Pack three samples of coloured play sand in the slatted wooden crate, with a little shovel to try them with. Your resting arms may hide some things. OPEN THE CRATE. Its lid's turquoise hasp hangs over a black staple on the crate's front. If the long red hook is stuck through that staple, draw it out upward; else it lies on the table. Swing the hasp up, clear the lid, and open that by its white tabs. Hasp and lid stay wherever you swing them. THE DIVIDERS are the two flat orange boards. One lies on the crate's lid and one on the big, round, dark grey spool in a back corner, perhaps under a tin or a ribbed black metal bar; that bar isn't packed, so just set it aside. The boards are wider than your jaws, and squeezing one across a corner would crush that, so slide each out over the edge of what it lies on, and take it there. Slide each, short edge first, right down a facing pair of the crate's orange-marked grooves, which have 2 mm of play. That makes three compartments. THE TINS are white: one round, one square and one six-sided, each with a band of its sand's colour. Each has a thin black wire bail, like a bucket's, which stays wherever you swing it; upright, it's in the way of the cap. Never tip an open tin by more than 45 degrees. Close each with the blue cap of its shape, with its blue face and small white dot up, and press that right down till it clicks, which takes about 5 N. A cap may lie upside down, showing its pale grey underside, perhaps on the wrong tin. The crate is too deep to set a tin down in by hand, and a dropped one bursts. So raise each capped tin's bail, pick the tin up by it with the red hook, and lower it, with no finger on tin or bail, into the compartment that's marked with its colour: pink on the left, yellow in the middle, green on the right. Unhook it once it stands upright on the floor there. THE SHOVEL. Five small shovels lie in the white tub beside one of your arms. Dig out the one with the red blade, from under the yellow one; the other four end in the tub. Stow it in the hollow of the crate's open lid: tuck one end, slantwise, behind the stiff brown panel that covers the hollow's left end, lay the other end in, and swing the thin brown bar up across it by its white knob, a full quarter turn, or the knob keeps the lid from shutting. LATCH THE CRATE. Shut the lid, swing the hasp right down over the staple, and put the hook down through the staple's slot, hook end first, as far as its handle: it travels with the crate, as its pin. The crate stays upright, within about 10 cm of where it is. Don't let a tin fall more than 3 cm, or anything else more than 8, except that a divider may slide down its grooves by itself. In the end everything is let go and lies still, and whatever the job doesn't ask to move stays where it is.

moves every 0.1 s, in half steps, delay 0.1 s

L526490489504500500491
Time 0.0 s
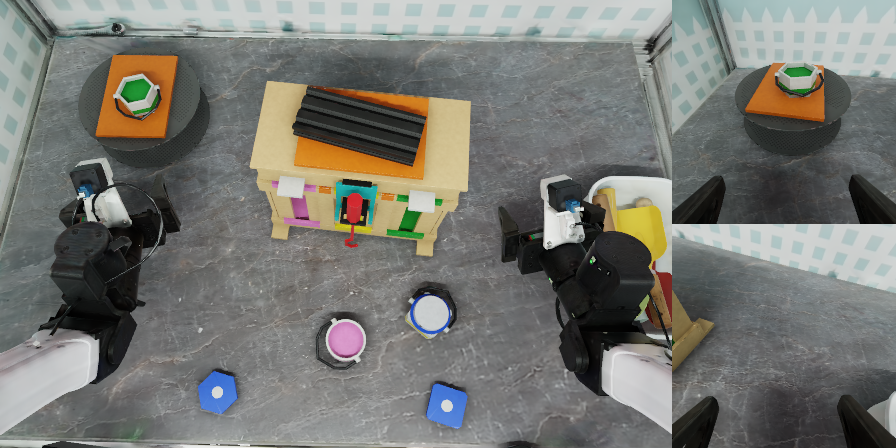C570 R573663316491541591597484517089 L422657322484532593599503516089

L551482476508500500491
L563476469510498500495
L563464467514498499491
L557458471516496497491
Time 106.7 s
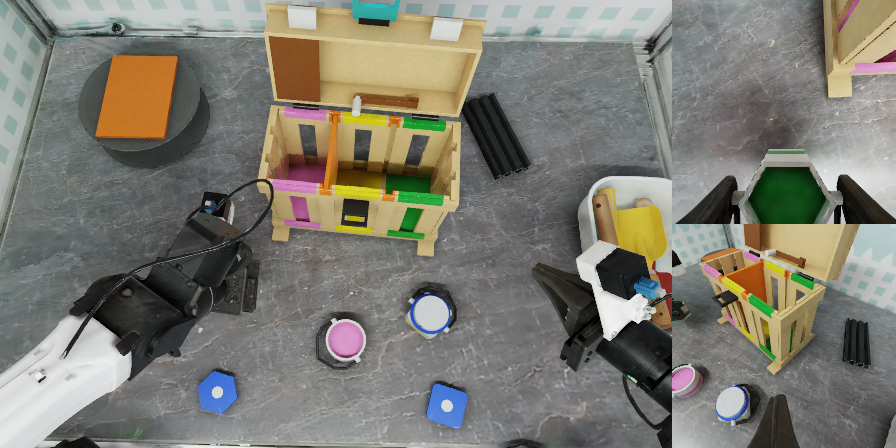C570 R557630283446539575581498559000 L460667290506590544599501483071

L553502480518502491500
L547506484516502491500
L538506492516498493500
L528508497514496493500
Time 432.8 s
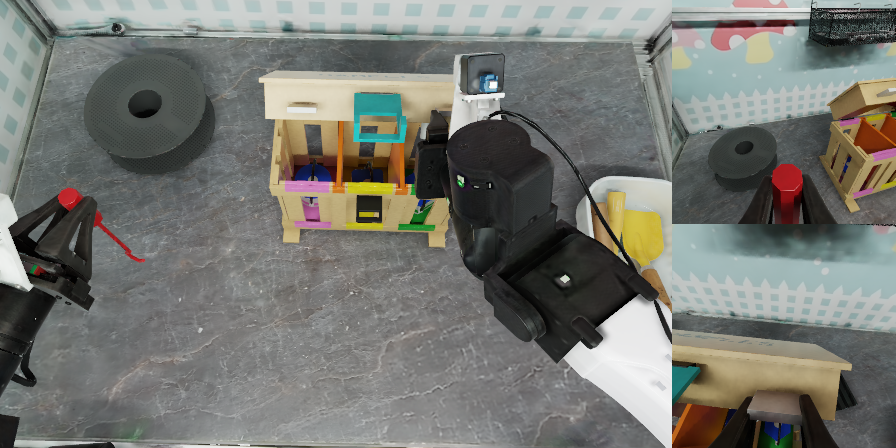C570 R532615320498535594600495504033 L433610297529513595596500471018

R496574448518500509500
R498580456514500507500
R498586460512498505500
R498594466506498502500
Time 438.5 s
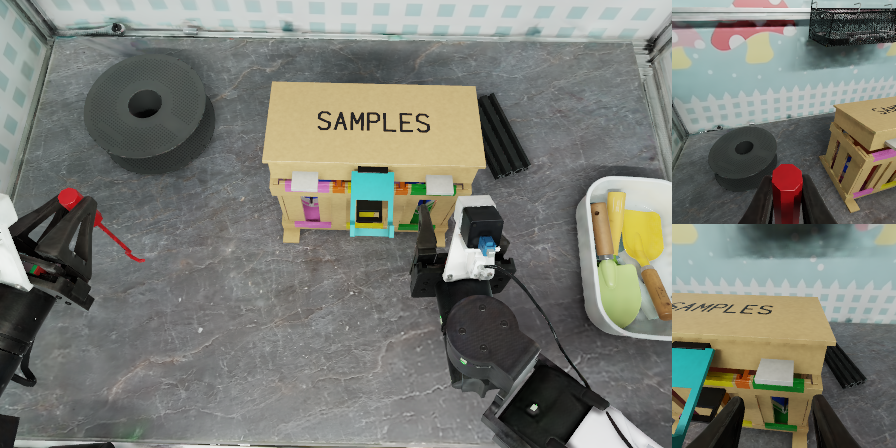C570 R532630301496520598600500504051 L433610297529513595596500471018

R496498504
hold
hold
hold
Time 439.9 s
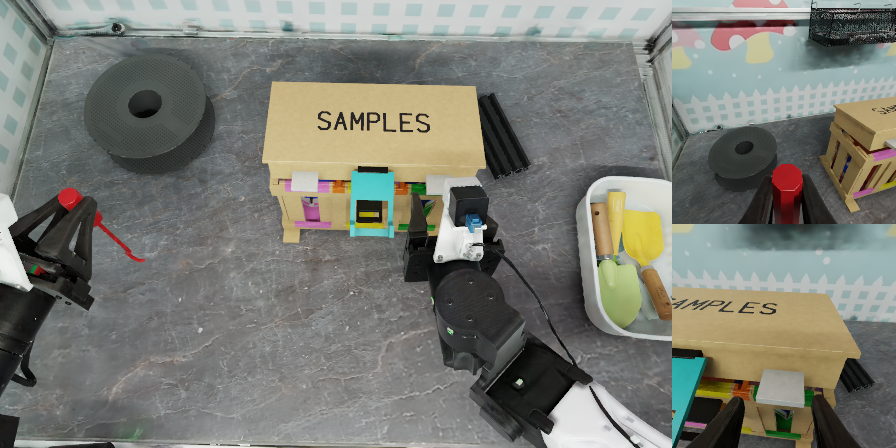C570 R531632307496523597600499505051 L433610297529513595596500471018

R505494524
R505492518
R505490512
R504486508
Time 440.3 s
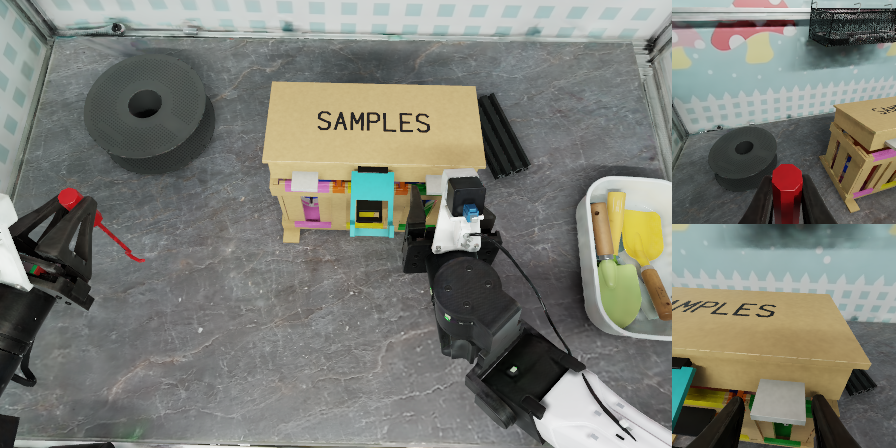C570 R531633309496523597600499505051 L433610297529513595596500471018

R504488508
R504488508
R504488506
R504490506
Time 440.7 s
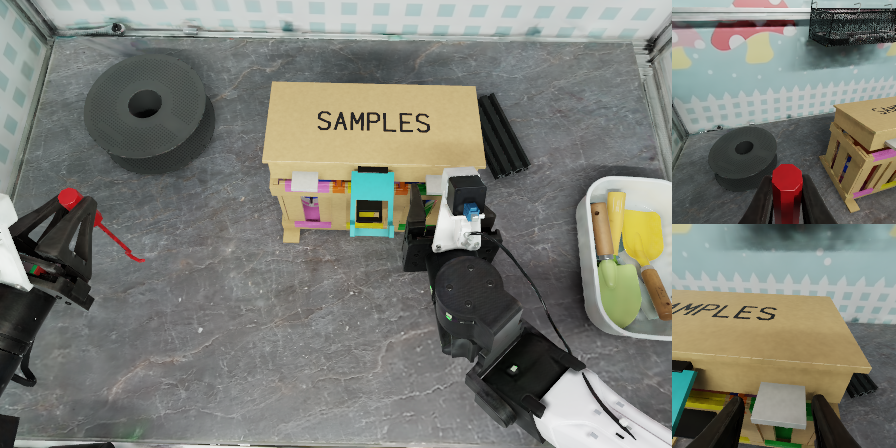C570 R531632310496522598600499505051 L433610297529513595596500471018

R502494504
R502496502
hold
hold
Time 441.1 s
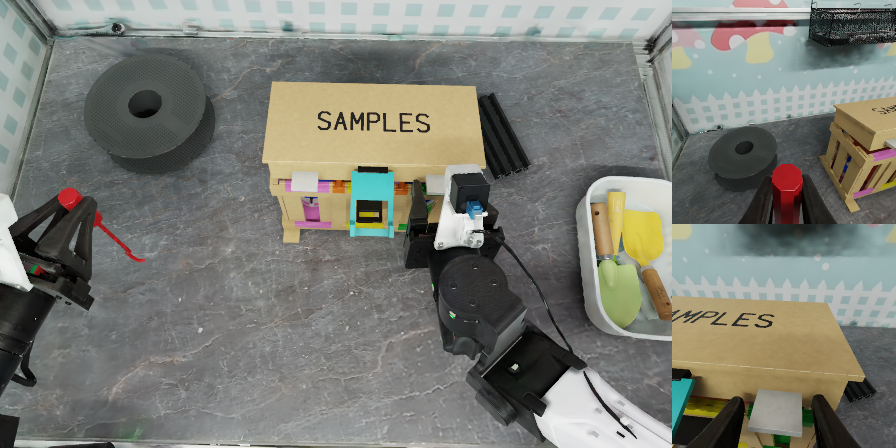C570 R531631310496520598600499504051 L433610297529513595596500471018

hold
R500502500498500500495
R500502500498500500495
R500502500498500500493
R502504498498500500493
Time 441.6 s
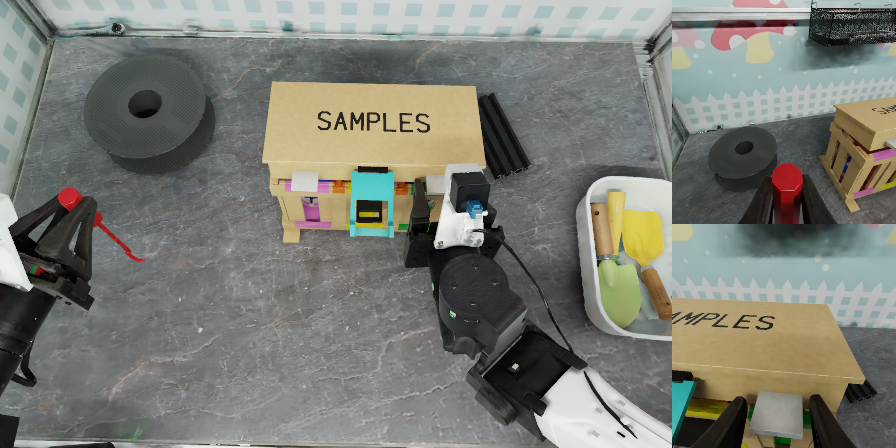C570 R531631311496520598600500505046 L433610297529513595596500471018

R502506498498500498493
R502506498498500498493
R502506498498500498493
R502504498498500498493
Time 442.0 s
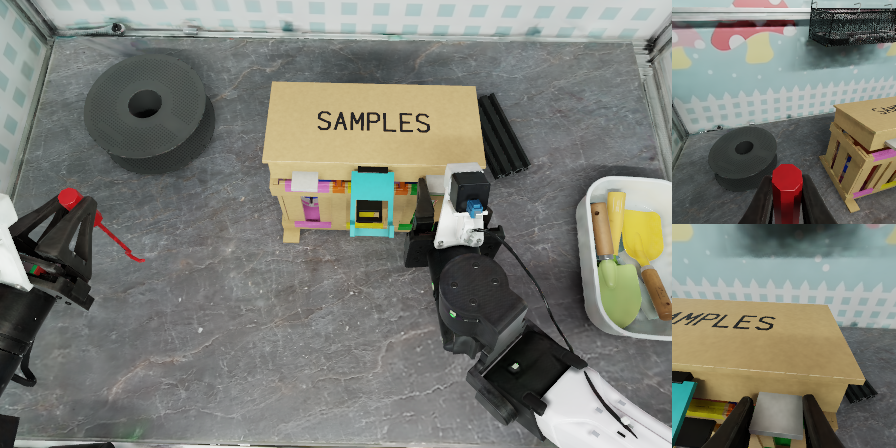C570 R531631311496520598600499504034 L433610297529513595596500471018

R502504498498500500493
R500504498498500500493
R500504498498500500495
R500504498500500500495
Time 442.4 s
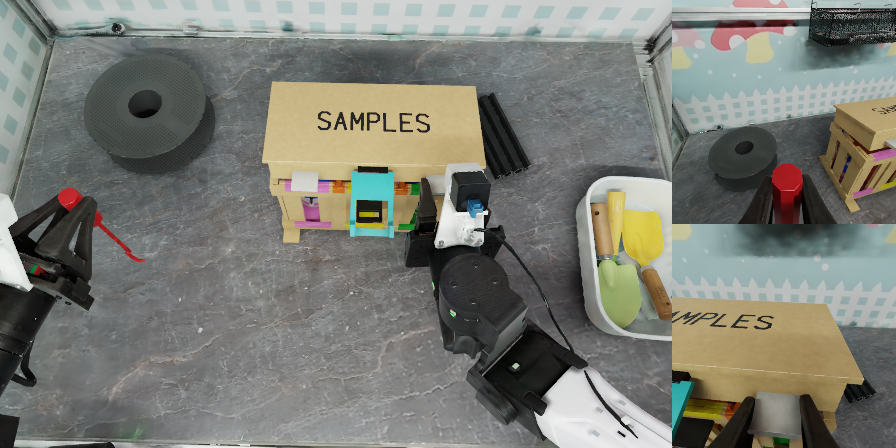C570 R531631311496521598600499504033 L433610297529513595596500471018

R500504498500500500506
R500504498
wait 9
R502518496496500496500
R502534492494500492500
R502548490496500492500
R504558490498500492500
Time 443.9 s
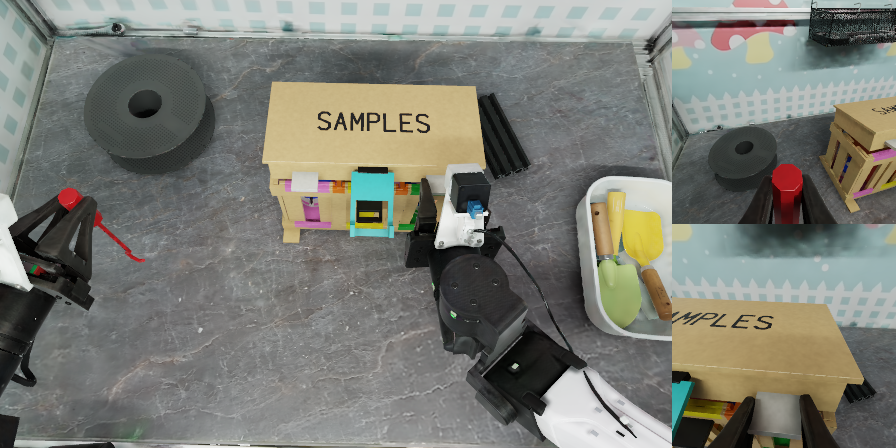C570 R531631310496519598600500504033 L433610297529513595596500471018

R504556490496500492500
R504560490489500488500
R506558490485500487500
R505560488483500485500
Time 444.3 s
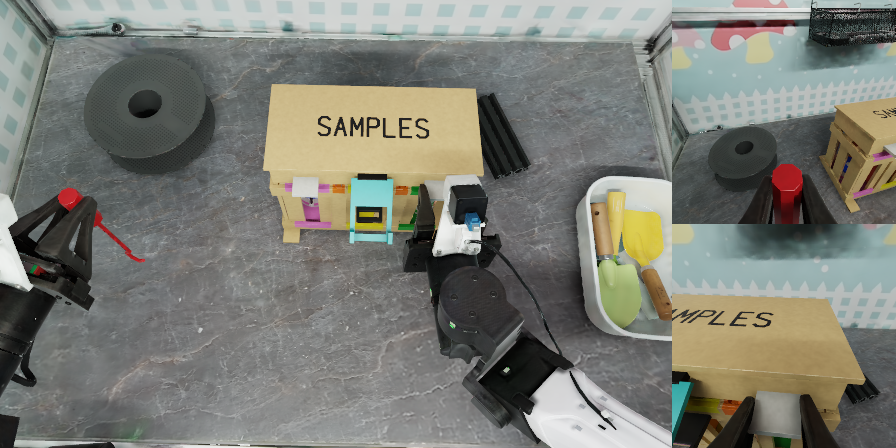C570 R531634310496516599600500504034 L433610297529513595596500471018

R507564488481500483500
R507568488479498481500
R507572486479498481500
R509576486477498479500
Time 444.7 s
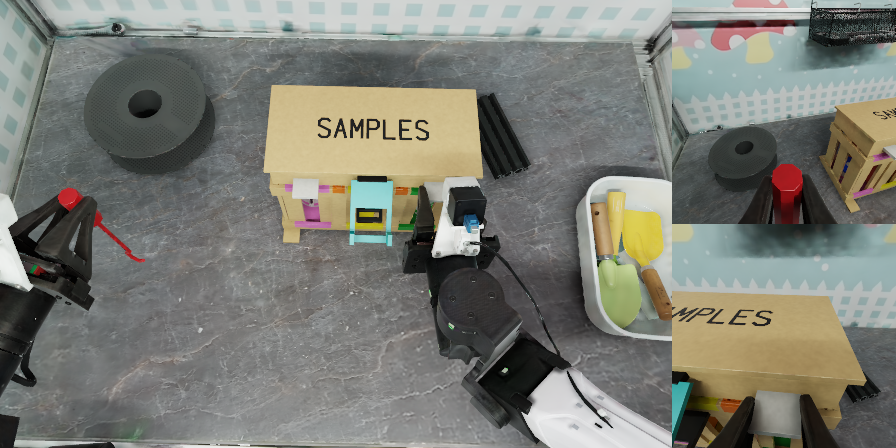C570 R531635310496517599600500504034 L433610297529513595596500471018

R509576486477498479500
R509572486477498479500
R509572486477500479500
R509572486477500479500
R509572486477498479500
R509572486477498479500
R509572486477498479500
R509572486477500479500
R509572486477500479500
R509566486479500481518
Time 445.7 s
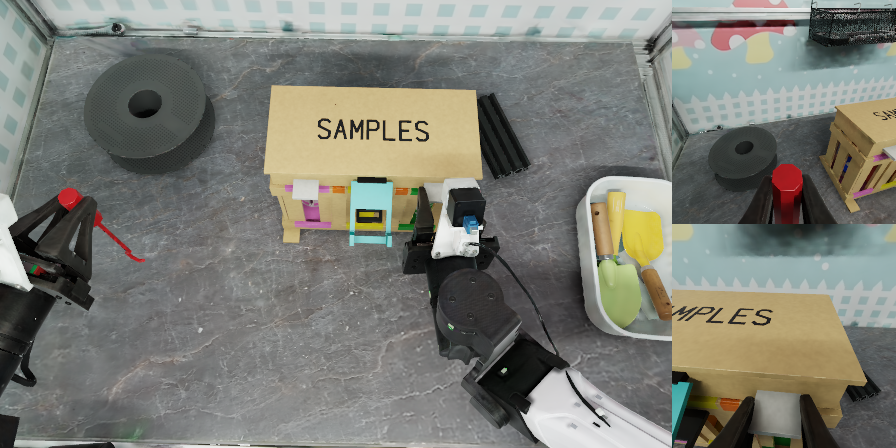C570 R531635310496517599600500504034 L433610297529513595596500471018

R507560488479500481518
R504522496494500494512
R494462510515502511500
R492450500519502515500
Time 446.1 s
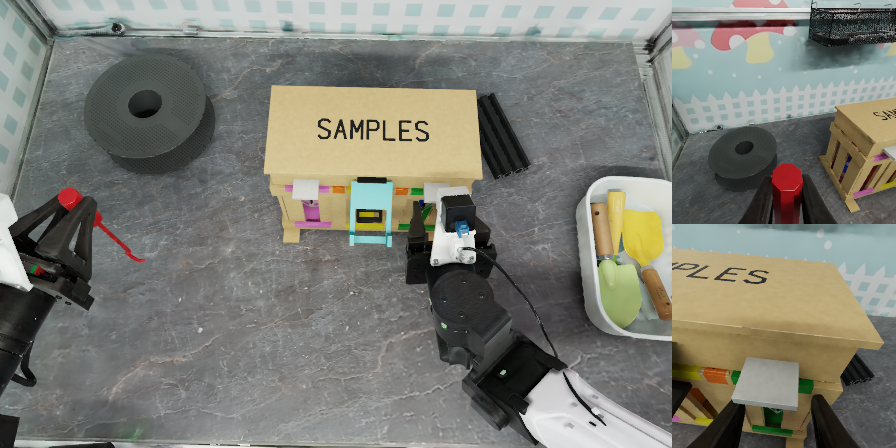C570 R533642308497523597600494505050 L433610297529513595596500471018

R493454488517502511500
R497462480510502508500
R501466478508502506500
R503470482506504506500
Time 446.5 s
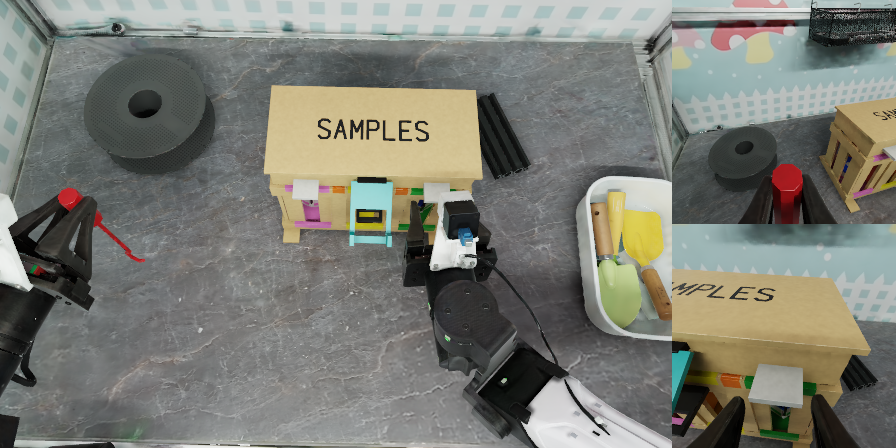C570 R531637306495518598600498505050 L433610297529513595596500471018

R503482482
R503488482
R505490482
R505490486
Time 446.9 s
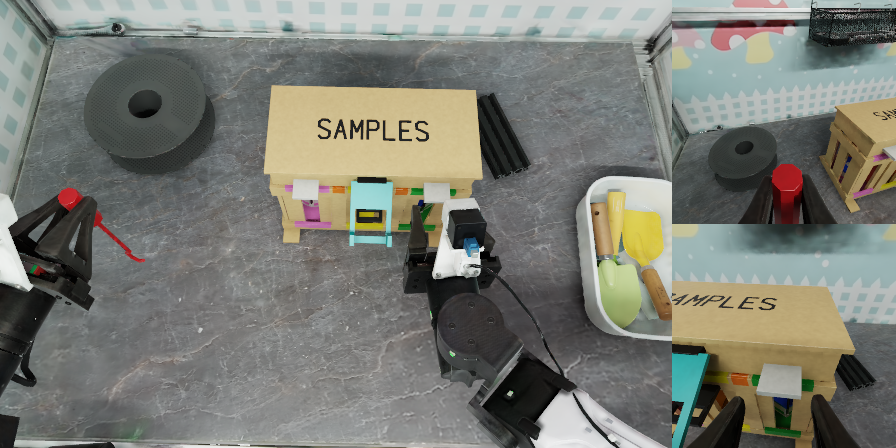C570 R531636303495517598600499505051 L433610297529513595596500471018

R506490492
R504492496
R504492498
R502490498
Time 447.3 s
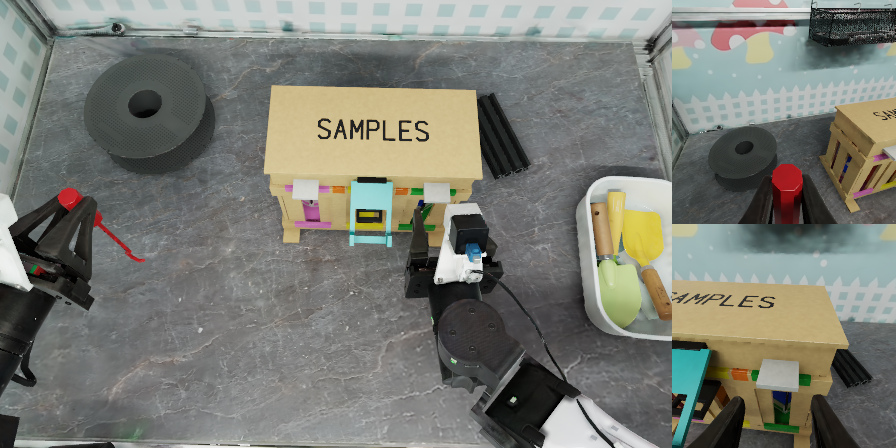C570 R532636302496518598600499504051 L433610297529513595596500471018

R502490498
R502490498
R500492500
R500496500
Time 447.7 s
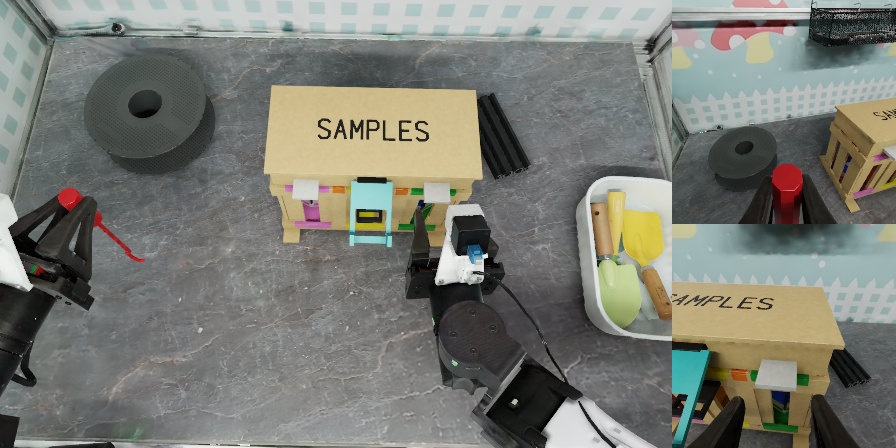C570 R532635302497517598600499503051 L433610297529513595596500471018

hold
hold
R498498502
R498498502
R498498502
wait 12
R490488496486498493495
R484480491469496485495
R464468490459494488482
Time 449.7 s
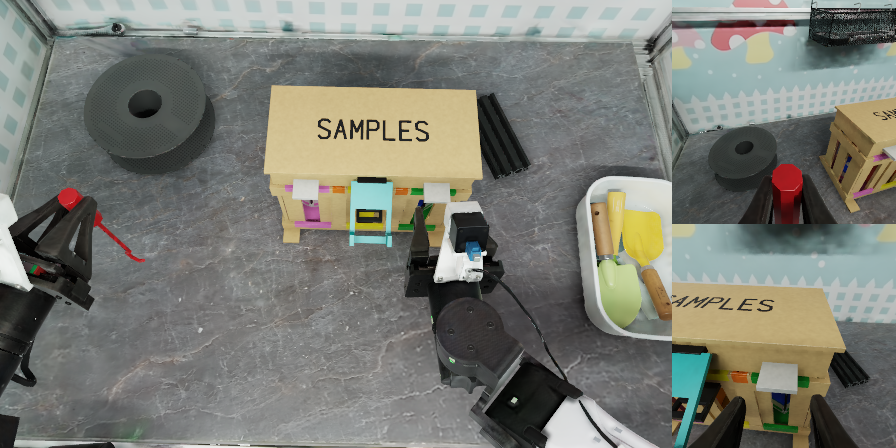C570 R530632303497520598600498504047 L433610297529513595596500471018

R453476484453492488485
R441498483447490488478
R435516485443488487486
R451544484449490486486
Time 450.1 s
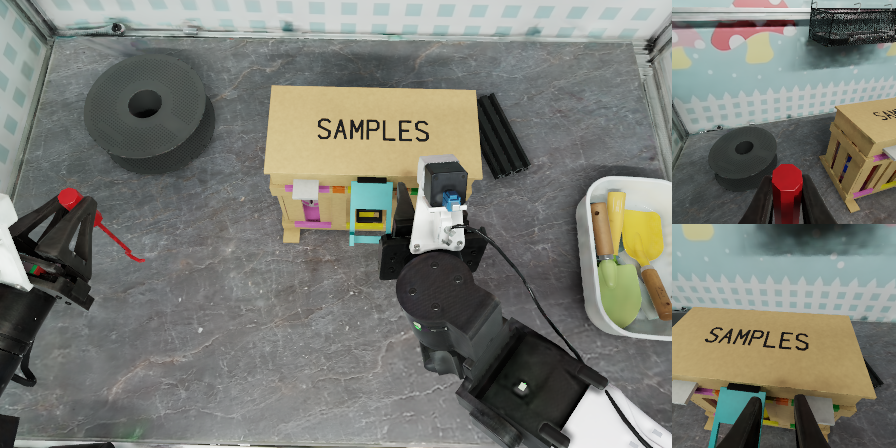C570 R518619305491535593600502509019 L433610297529513595596500471018

R473558481459494486493
R491568478467496485500
R493556482475498489500
R491538486482498493500
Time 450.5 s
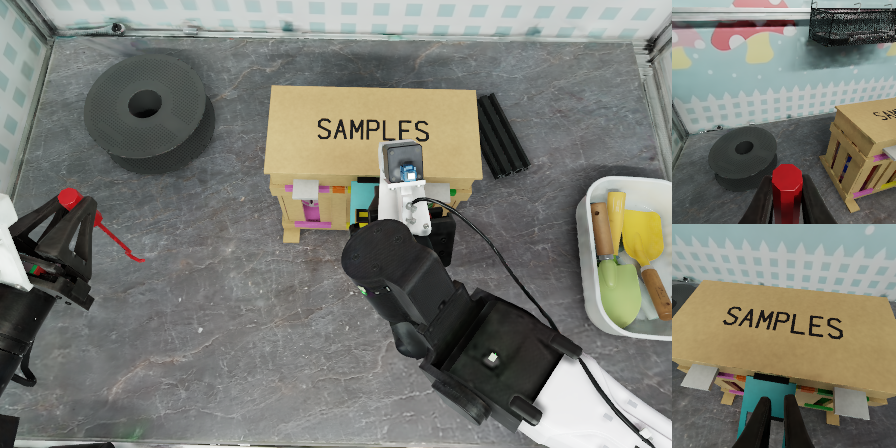C570 R513625304491550586599499511013 L433610297529513595596500471018

R490524490486498497500
R488522493488498497500
R488524493488498497500
R492522490490498494500
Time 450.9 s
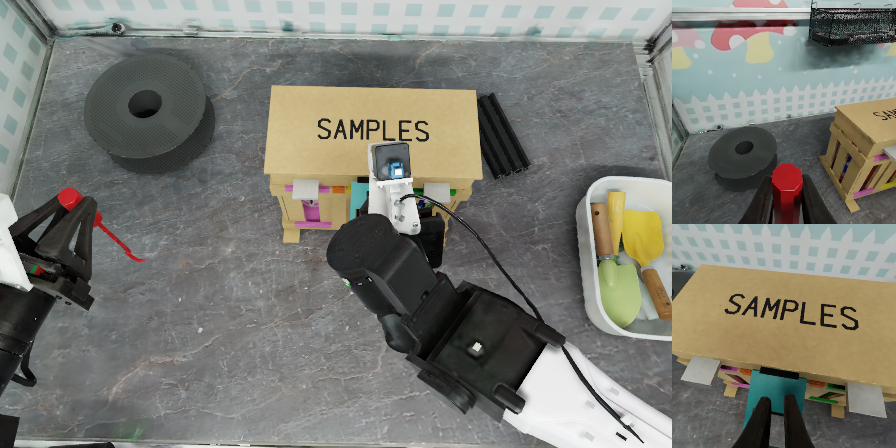C570 R511627304490553584599500512013 L433610297529513595596500471018

R498518490492498494500
R502512490494498494500
R504510492494498496500
R504510492496500496500
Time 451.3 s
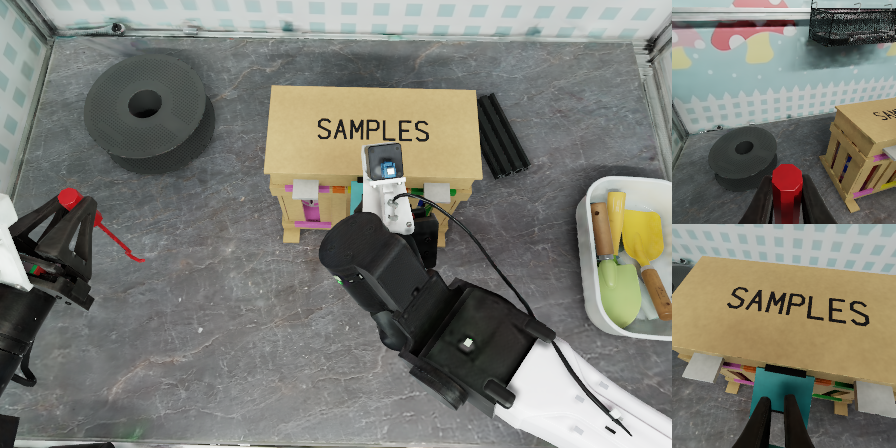C570 R510628304489555583599500513013 L433610297529513595596500471018

R504510492496500496500
R504508494
R504506496
R502504498
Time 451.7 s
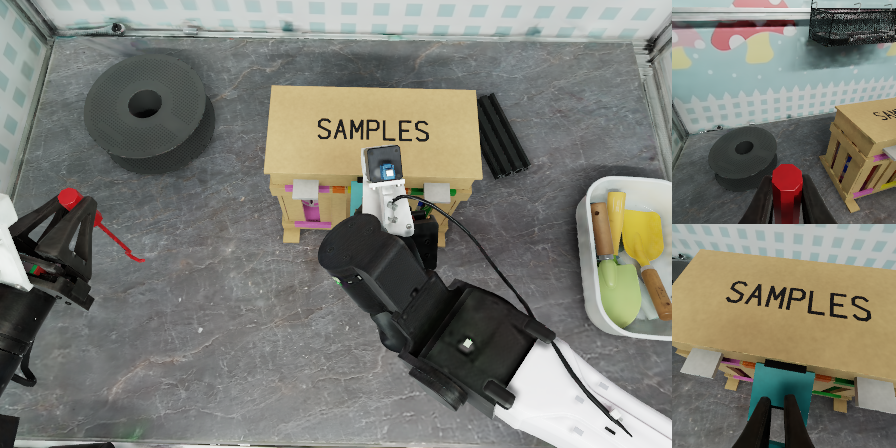C570 R511629303490556582599499513013 L433610297529513595596500471018

hold
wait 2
R498506508
R497512514502500502500
R497522518
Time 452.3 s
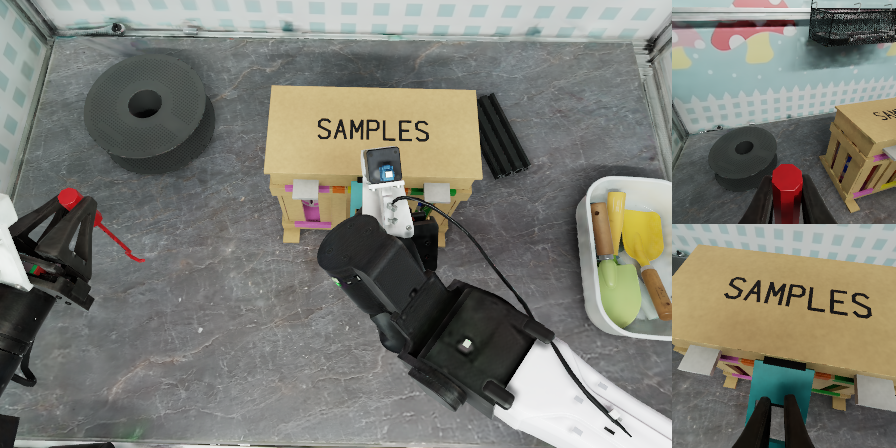C570 R510630303490557582599498513013 L433610297529513595596500471018

R499526520
R501534518
R505540518
R505538522
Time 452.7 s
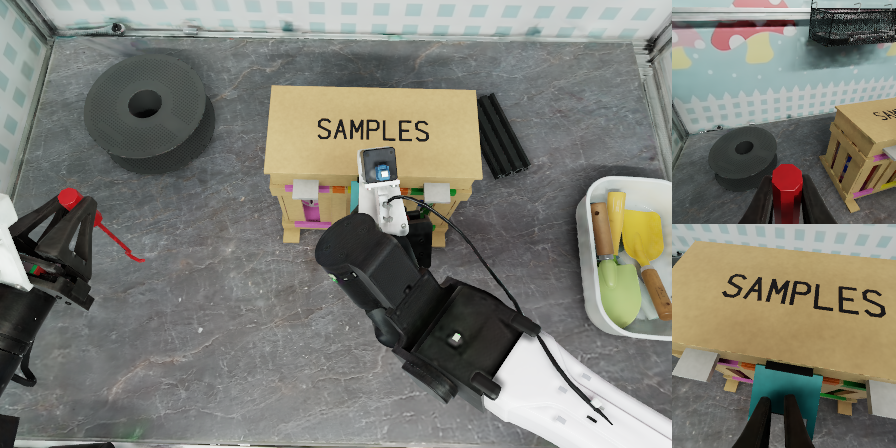C570 R510633305490556582599500512013 L433610297529513595596500471018

R505534524
R505530520
R507524520
R509520520502500498500
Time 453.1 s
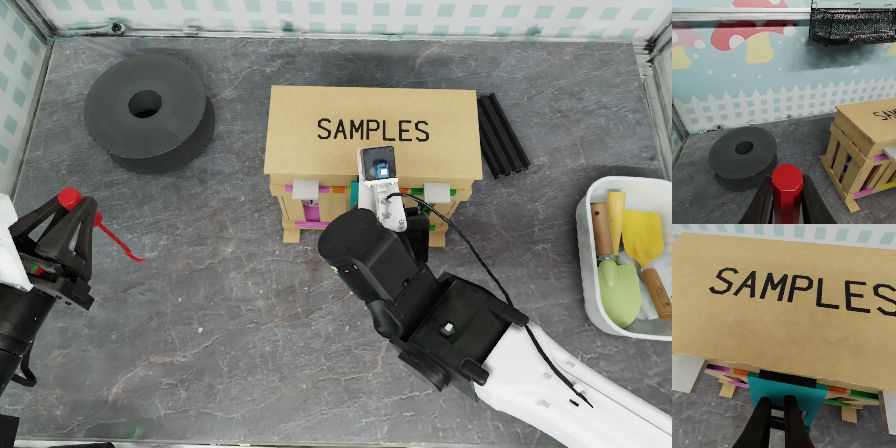C570 R510636307489556582599501513013 L433610297529513595596500471018

R509518522
R513512523504504498500
R515506525506506500500
R515504523506506500500
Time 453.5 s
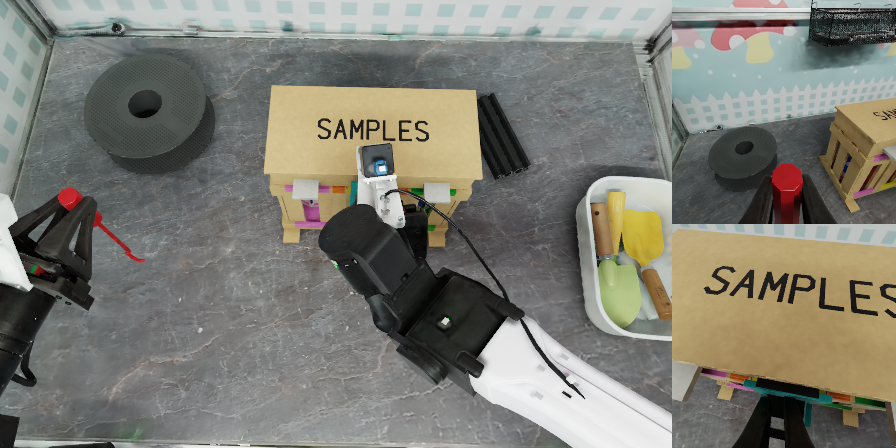C570 R509637308489556582599500513012 L433610297529513595596500471018

R515502523506506500500
R515502523506506500500
R515502523506506500500
R515502523506506500500
R515502523506506500500
R515502523506506500500
R515502523506506500500
R512508495504502500500 L512490499500484500490
R507516468500500498500 L524480501502470500490
R520514453502490500500 L546470496504470500490
R532498445504482502500 L540460496506466498490
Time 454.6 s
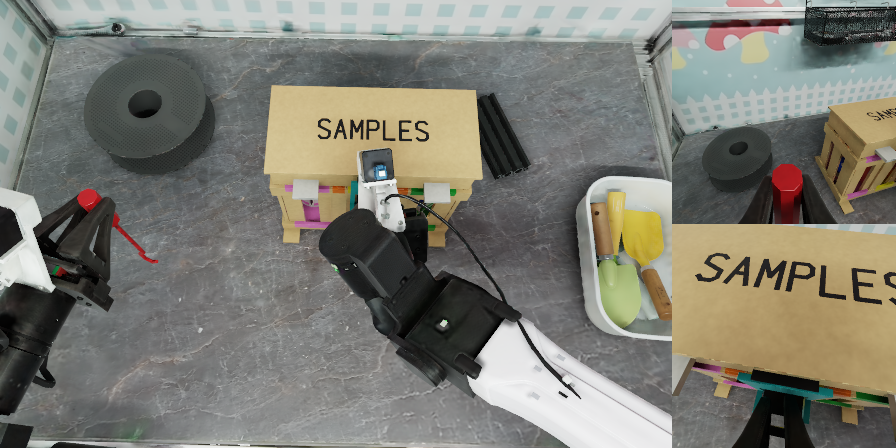C570 R511641304489558581599498515012 L443609295528512595596501472018

R534482458506482506500 L514462499506466496490
R541472468510476508500 L516464501506468496490
R553478474510472508500 L526462501506472494490
R567490471510468504500 L544454498508478494490
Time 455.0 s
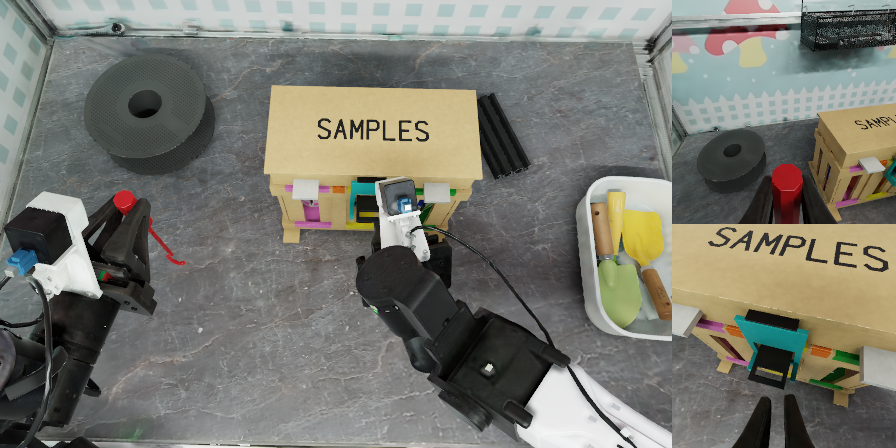C570 R518639298481556581597500523012 L450607294521513597598503478018

R565484471512466505500 L552452496510480492490
R555482470512464505500 L550452496510478492490
R555486468512462503500 L554452494510478490490
R531490475510468502500 L532456499508480490490
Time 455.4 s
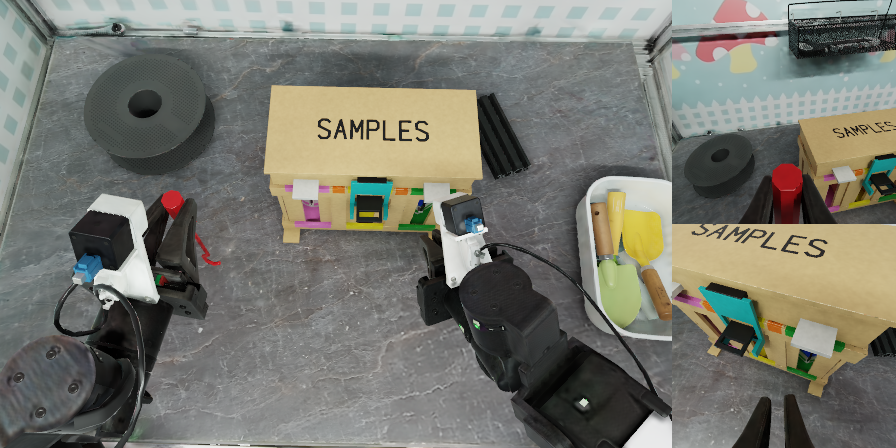C570 R531636294470552580594502534012 L464603293519511598598504481018

R531494473508468502500 L534458498508482490490
R535500468508466502500 L542458496508484490490
R552502464508466502500 L562454495508486490490
R533502469506470500500 L546466496506490492490
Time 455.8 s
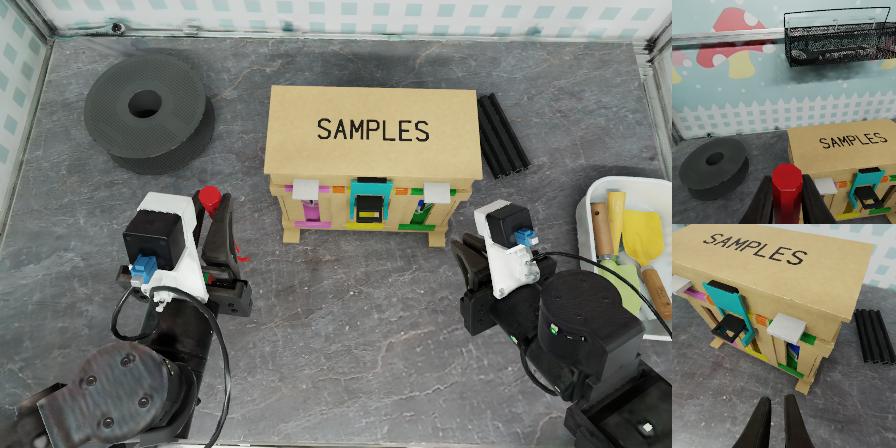C570 R542633291461546580591502542012 L476599292515509599599503485018

R521502467506468500500 L542470504504488494490
R523508467504468500500 L548468508504488494490
R543508466504472500500 L573464511504490494490
R545502466508474500500 L579468517504492494490
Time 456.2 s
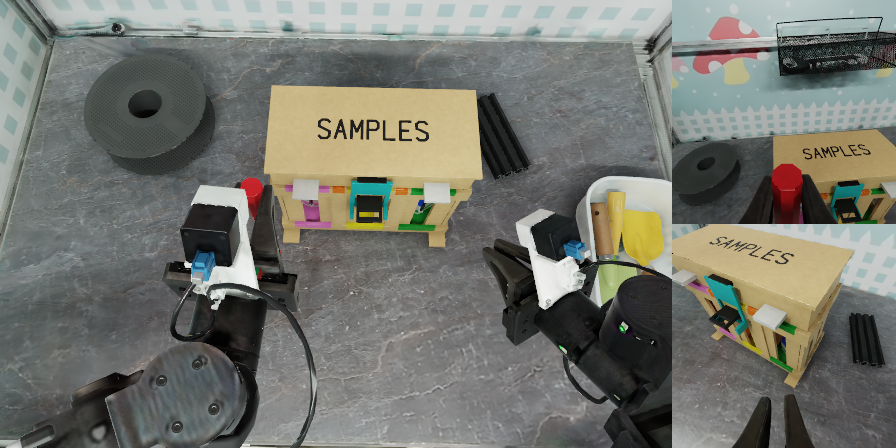C570 R549632289456544578588502548012 L484596293511507599599503488018

R539502468508472500500 L575472523504490494490
R539504468508472500500 L573472529504490494490
R517506473506474500500 L549478518502492496490
R493502476506476502500 L551480520502494496490
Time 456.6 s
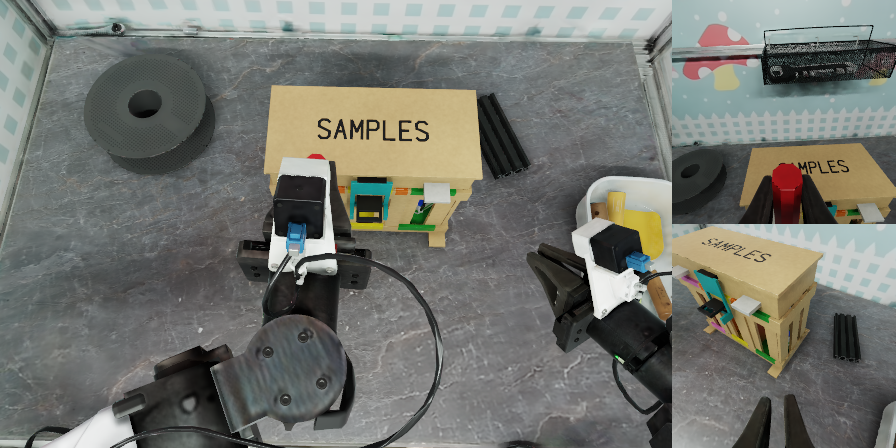C570 R560631287454542579586500550012 L497593298508506599600502492018

R475500479504478502500 L553480524502494496490
R483500485504484502500 L563480529502494496490
R487500489502490500500 L553490524
R490500490502492500500 L531510521500496500490
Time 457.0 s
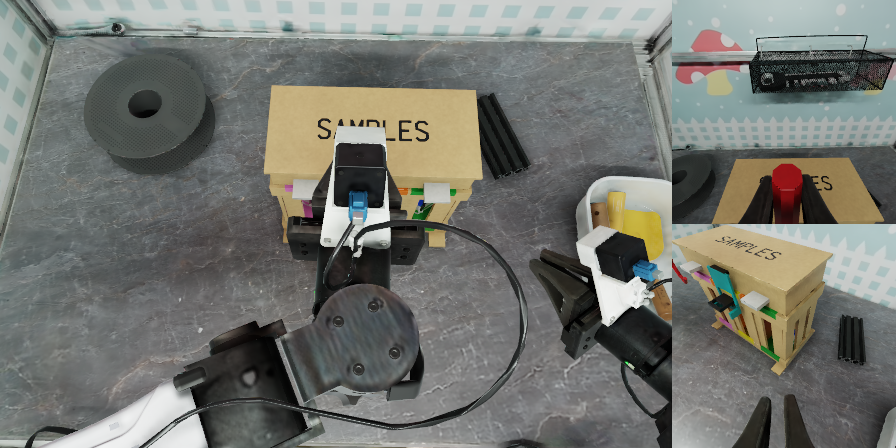C570 R557631285448541575582500557012 L506590302506505600600500494018

R494500492502494500500 L515520519
R498502496 L509524518502496498490
R498504498 L509528516
R500504500 L503532516500496502490
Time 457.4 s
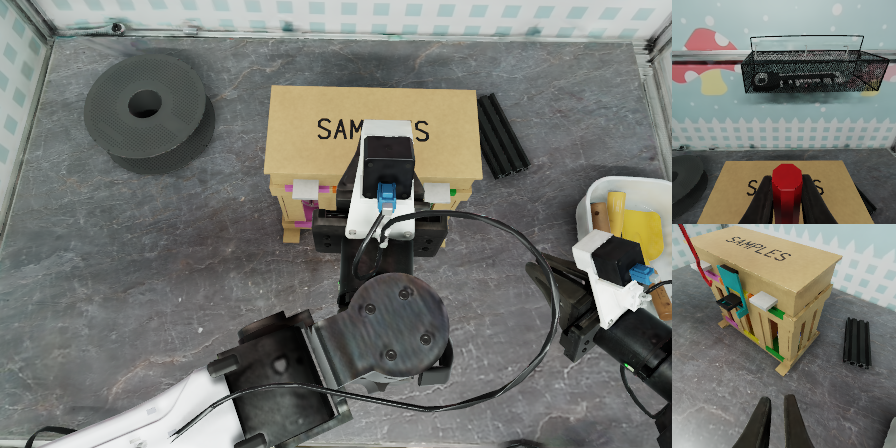C570 R557631285446540574580499559012 L508591303506503600600497494018

R502504500 L501536514498496506490
R502504500 L503538512496498506490
R502504500 L503540512496498508490
R502504500 L503542512496498508490
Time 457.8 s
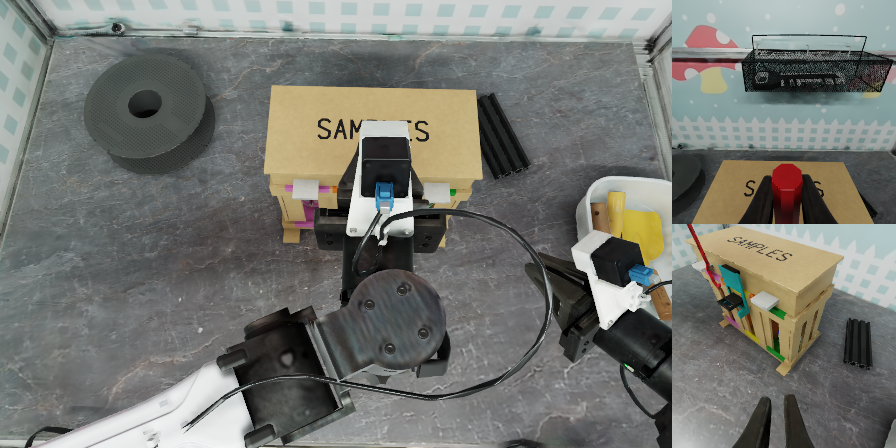C570 R556631285446540574580499559012 L508593304505503600600497495018

L503540512496498508490
L502534510498500506490
L502528508498500506490
L502524506
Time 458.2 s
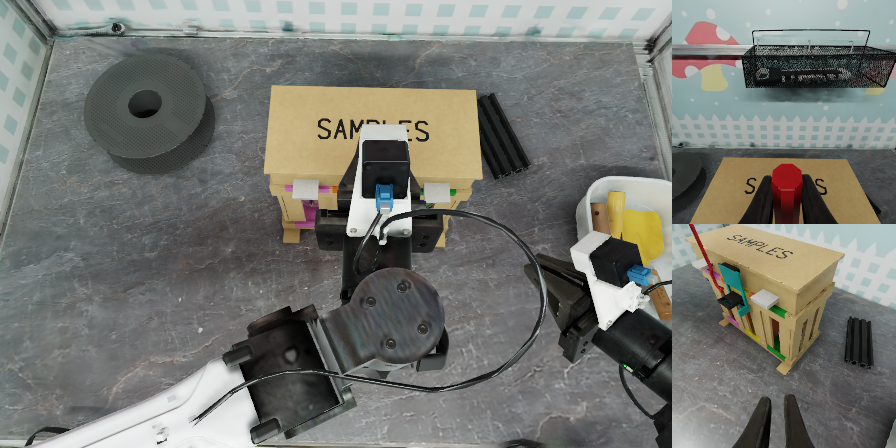C570 R557631285446541574580500559012 L508595305505503600600498495018

L502520506498500506490
L504520506496500506490
L502522506496500508490
L502522506496500508490
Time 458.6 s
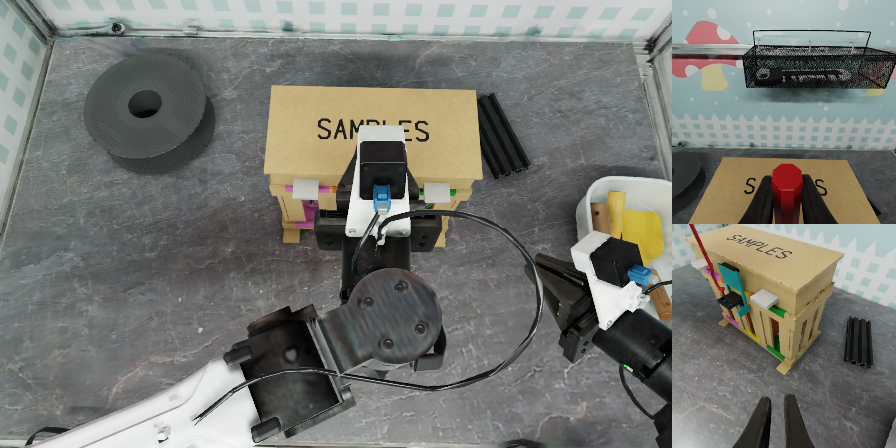C570 R557631285446541574581500559012 L508595305504503600600497496018

L502518504498500506490
L502512502
L502506500
hold
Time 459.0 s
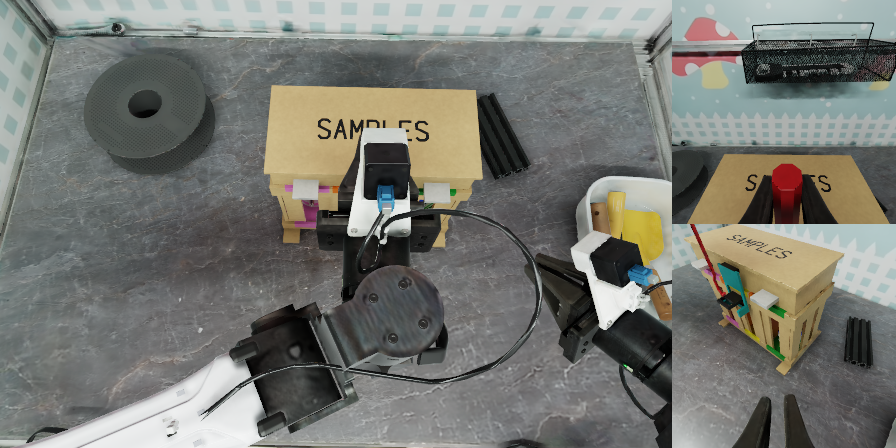C570 R557631285446541574581500559012 L508598306504504600600500496018

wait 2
L502502498
L502506498
L502512498
L502514498
L504508498
